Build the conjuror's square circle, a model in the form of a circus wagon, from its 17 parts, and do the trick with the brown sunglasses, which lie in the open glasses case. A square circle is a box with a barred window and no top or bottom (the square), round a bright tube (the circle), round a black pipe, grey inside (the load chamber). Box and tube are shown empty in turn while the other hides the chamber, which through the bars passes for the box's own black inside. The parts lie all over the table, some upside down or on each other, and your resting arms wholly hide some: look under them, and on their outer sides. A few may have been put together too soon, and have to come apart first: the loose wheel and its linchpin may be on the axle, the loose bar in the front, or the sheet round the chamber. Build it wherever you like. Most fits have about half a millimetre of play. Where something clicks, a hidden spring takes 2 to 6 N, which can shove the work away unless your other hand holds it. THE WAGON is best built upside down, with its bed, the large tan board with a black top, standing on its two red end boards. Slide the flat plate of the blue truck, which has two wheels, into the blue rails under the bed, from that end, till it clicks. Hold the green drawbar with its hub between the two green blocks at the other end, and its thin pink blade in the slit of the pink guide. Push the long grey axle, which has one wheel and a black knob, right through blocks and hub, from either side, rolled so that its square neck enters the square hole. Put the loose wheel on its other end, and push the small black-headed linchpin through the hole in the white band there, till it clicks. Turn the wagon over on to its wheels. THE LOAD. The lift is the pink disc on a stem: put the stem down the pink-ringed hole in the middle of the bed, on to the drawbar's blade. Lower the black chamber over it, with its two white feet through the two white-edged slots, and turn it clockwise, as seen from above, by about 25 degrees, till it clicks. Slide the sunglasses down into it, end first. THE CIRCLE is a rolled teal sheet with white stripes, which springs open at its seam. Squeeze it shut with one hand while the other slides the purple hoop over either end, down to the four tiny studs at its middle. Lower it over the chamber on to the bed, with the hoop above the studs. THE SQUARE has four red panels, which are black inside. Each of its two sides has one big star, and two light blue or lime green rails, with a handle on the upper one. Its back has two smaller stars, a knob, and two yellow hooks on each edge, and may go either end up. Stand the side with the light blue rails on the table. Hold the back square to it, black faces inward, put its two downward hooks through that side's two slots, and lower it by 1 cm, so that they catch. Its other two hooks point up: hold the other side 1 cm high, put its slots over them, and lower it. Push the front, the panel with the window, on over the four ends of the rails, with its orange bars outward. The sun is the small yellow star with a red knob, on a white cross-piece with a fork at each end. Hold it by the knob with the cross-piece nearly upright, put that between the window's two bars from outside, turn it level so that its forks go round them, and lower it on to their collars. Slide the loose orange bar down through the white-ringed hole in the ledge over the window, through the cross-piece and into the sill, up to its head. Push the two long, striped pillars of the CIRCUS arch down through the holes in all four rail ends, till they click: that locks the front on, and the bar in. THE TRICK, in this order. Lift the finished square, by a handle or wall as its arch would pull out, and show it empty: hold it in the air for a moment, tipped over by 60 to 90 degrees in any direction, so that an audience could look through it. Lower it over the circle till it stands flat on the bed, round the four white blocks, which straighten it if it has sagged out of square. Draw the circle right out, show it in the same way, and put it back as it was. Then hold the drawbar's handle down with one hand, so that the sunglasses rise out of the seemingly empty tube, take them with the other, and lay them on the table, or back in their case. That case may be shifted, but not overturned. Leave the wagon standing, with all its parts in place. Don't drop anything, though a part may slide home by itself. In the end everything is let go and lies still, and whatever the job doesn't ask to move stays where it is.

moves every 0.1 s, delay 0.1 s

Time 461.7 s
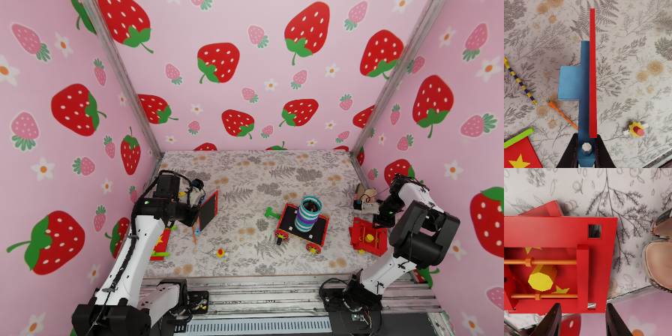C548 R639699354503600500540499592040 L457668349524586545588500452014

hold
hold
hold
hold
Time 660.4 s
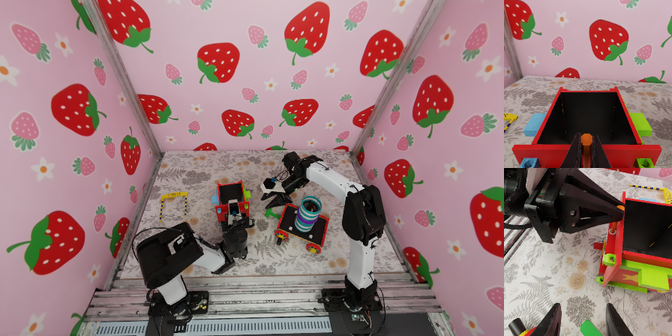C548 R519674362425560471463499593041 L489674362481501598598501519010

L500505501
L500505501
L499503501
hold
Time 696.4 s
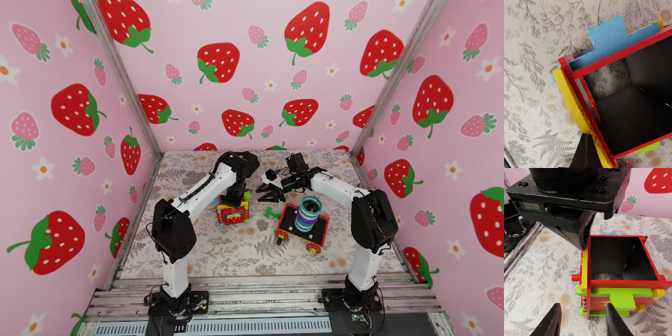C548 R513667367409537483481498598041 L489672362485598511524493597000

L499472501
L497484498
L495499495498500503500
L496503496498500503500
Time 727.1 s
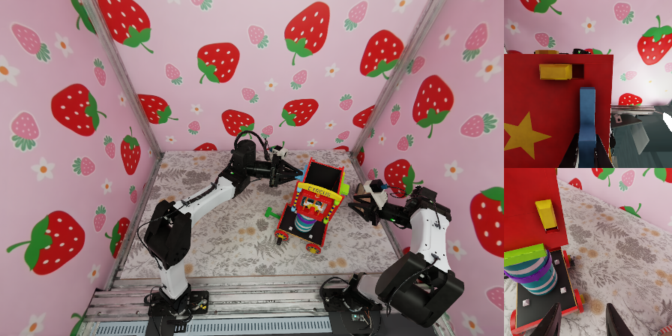C548 R598656356436544562569498572041 L547626360599500483500400500012

L500513502
L500512501
L500513501
L500514501
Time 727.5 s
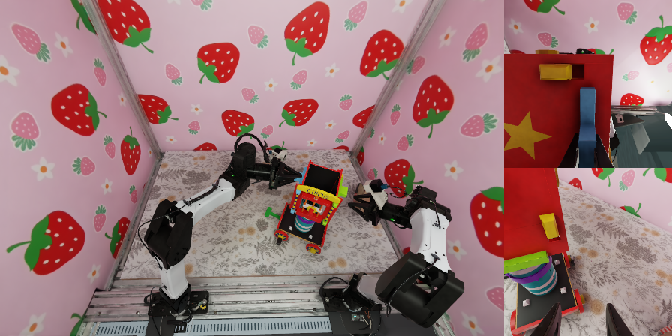C548 R598656356436544562569498572041 L547629359599500483500400500012

L500514501
L500511501
L500509501
L500507501
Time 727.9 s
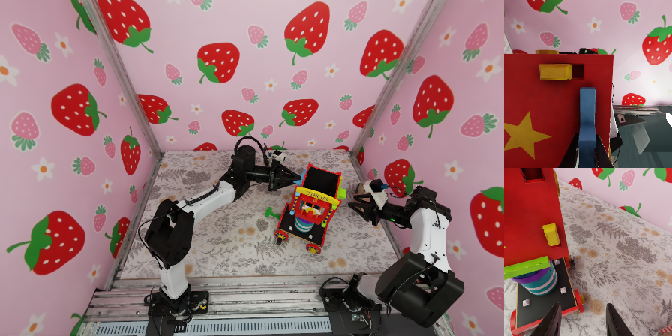C548 R598656356436544562569498572041 L547631359599500483500400500012

L500506501
L500506501
L500506501
L500506501
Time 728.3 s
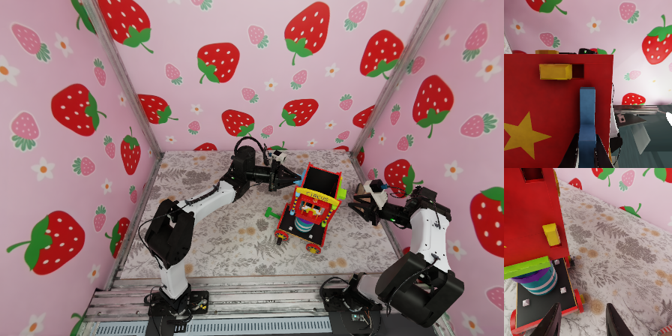C548 R598656356436544562569498572041 L547631359599500483500400500012

L500505501
L500503501
hold
hold
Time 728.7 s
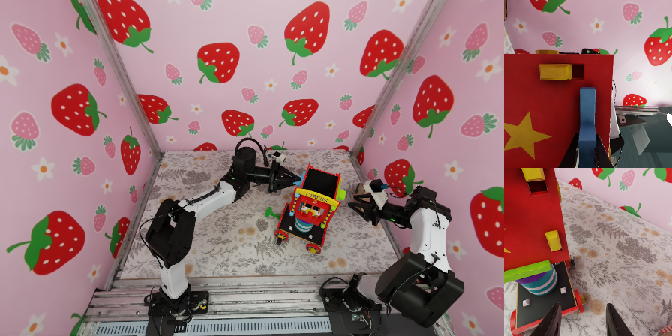C548 R598656356436544562569498572041 L547633360599501483501400501012

hold
L500512501
L500525501
L501537501
L501541502
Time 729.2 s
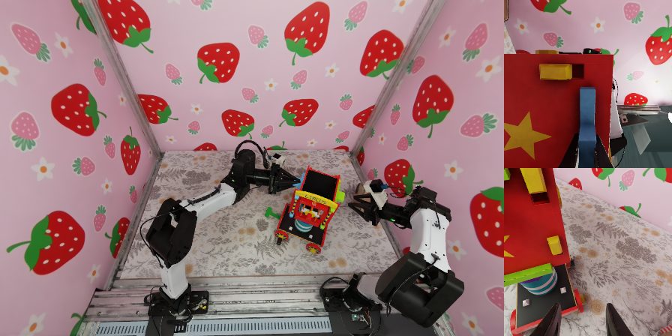C548 R598656356436544562569498572041 L547637359599501483501400501012

L500538501
L500532500
L499526500504500497490
L500521500504500497490
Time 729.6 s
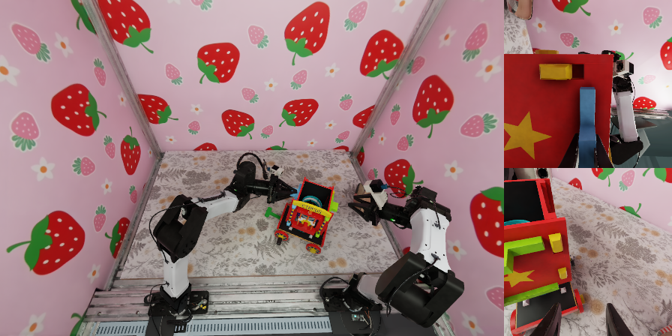C548 R598656356436544562569498572041 L547652360599502484503400504012

L499517500504500497490
L500509499503500498490
L499507500503500498490
L500506500
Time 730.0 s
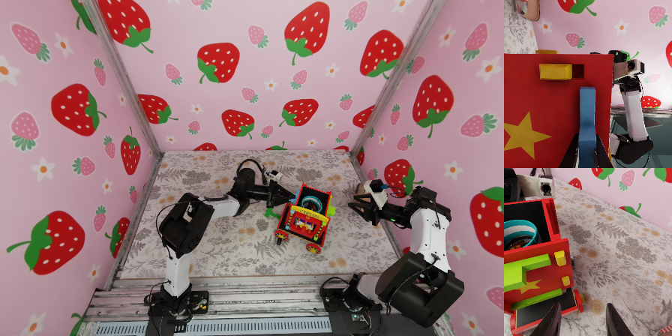C548 R598656356436544562569498572041 L547659359599501484502400502012

L499508500
L500511500
L499511500
L500510500
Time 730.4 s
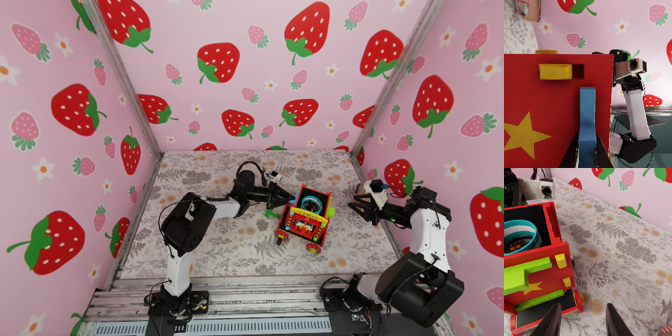C548 R598656356436544562569498572041 L547661360599501484501400501012

L499509500
L500507500
L499505500
L500502499
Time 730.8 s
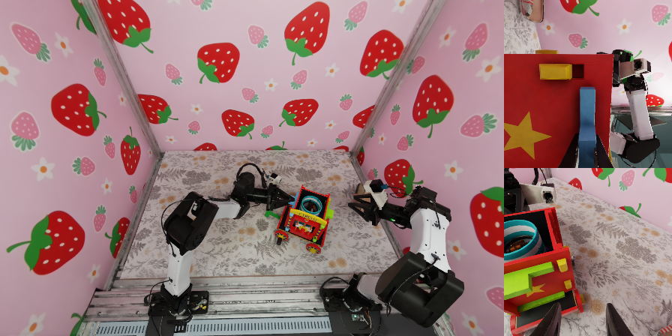C548 R598656356436544562569498572041 L547663360599501484501400501012

hold
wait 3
L500503500
L501504501498500501490
L501506501
